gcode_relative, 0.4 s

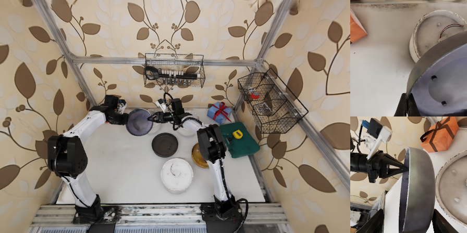R 463 63 187, 5 97 -24, 61 -23 -76, 65. L 468 226 164, 48 -19 -86, -17 -98 12, 3. Camera -117 -52 863, 66 -3 -75, -3 -100 2

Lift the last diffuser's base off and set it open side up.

T1 G91 G1 X0.0 Y-39.3 Z11.8 A0.1 B0.0 C-0.7 S65.8
T2 G91 G1 X-29.7 Y14.9 Z-10.2 A2.5 B7.8 C2.2 S0.0
